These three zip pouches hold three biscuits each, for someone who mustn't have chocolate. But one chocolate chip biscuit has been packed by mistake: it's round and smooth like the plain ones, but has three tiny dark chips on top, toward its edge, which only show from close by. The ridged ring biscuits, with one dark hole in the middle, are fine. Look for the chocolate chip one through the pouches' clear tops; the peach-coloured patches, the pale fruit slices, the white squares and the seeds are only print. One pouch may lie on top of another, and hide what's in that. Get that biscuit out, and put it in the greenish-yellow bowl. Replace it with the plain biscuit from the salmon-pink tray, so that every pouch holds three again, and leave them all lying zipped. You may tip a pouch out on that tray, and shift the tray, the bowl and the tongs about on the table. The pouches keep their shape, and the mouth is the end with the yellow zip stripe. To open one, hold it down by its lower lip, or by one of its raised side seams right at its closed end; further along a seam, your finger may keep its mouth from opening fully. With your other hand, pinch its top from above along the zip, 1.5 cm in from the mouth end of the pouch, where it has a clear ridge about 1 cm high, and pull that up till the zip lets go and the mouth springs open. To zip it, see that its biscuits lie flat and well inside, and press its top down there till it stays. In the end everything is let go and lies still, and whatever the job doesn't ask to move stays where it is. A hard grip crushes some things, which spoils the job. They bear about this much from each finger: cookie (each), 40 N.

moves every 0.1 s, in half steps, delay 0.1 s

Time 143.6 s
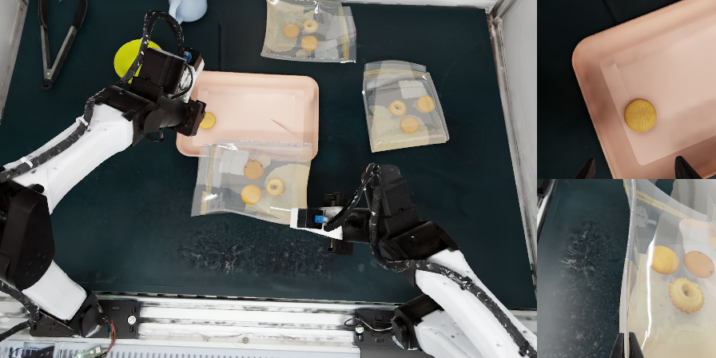C571 R517702302420557518510482598002 L463706360524584548590500456055

R519430557531486512499 L538516574531526484500
R517434553531482512499 L537504552527522489500
R523440559531484510499 L536490536524516493500
R538442576528488509499 L531488528522514495500
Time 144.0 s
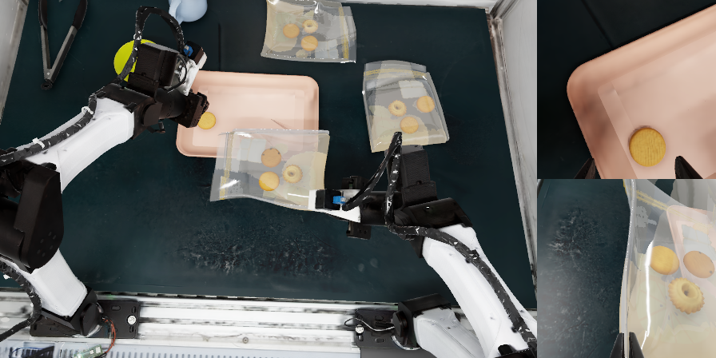C571 R524700308421559518509482598002 L464710366530581550587498451055

R523442565533488510499 L527492527520510495500
R527444561530486507499 L527492527520510495500
R535448560526488503499 L525492527520510497500
R552448576524492499499 L523494523518508497500
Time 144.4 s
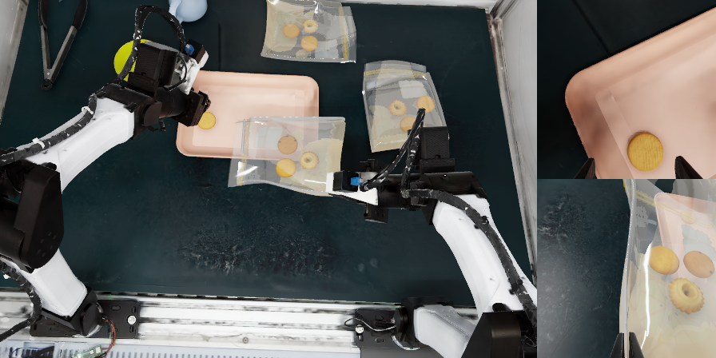C571 R534699315424562517509484598002 L465709367532579551586498449055

R537452564524492501499 L517496519514506497500
R539460560522492497499 L513496515512504497500
R545466562520492493499 L510496509508502498500
R558468575519496489499 L506498506
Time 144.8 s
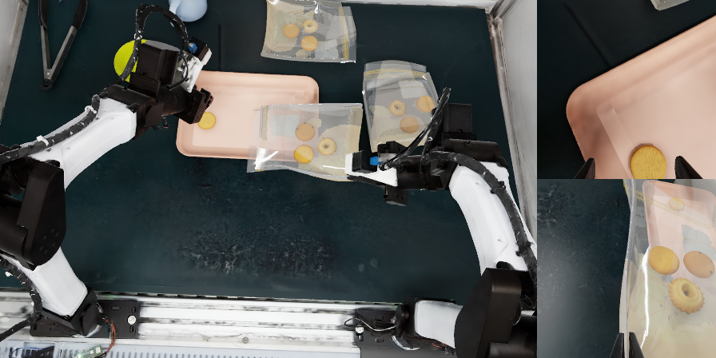C571 R542697322426565516508485599002 L467709370534577555585501447055

R550470570522496491499 L502498502
R539482558522496491499
R531492551520496493499
R529496551520496493499
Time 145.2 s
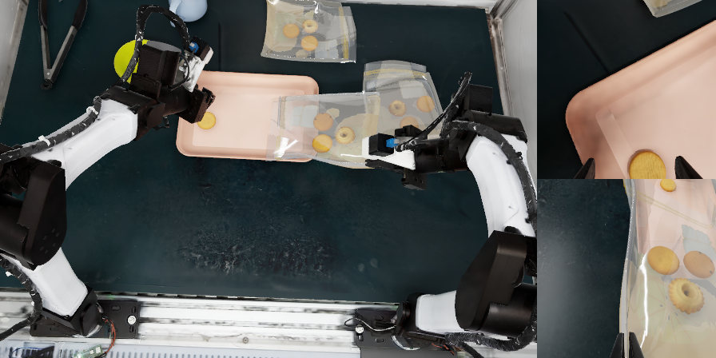C571 R549697327429569515507486599002 L467709370535576556584501446055

R527494555522498495499
R523490555524498495499
R519488553524498497499
R517486553524498497499
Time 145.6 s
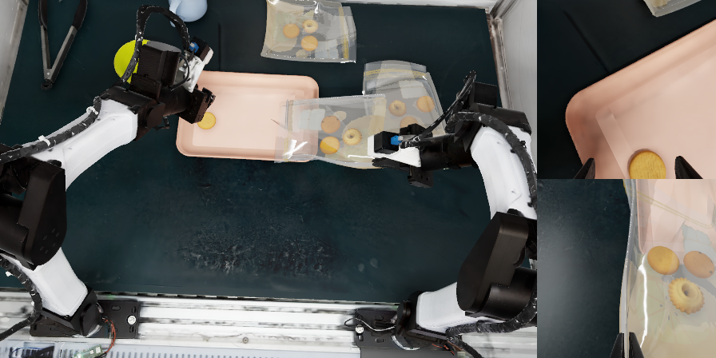C571 R553700328432572513506488599002 L467709370535576555584501446055

R517486553524498497499
R517486553524500497499
R517486553524500497499
R513482551524500499499
